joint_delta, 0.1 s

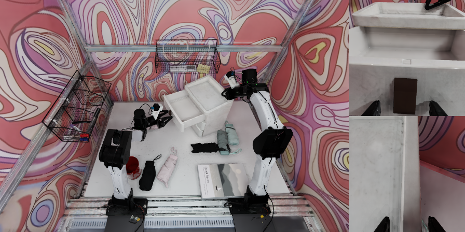R joints 1 120 128 -54 -18 -17, 549 -245 272, 66 32 -68, 43 -90 0, 39. L joints -9 112 57 49 55 3, 455 101 185, 46 -89 -5, -89 -46 2, 48. Camera -131 68 882, 64 0 -77, -1 -100 0

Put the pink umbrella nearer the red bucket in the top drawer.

R494469501485498499501 L528477480502529505501
